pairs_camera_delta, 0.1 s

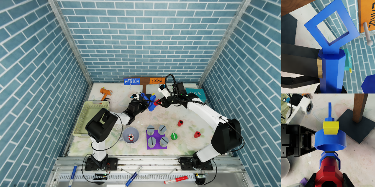R 135 59 837, -64 15 75, 67 -37 64, 36. L 63 68 912, 66 -37 65, 40 -56 -72, 23. Camera 883, 1 -64 -77

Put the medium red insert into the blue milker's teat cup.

R: position x=-4 y=+0 z=+5 rotation rx=-1.3 ry=+0.2 rz=-0.8 grip=-36 | L: position x=+0 y=+0 z=+0 rotation rx=+0.0 ry=+0.1 rz=+0.1 grip=-23
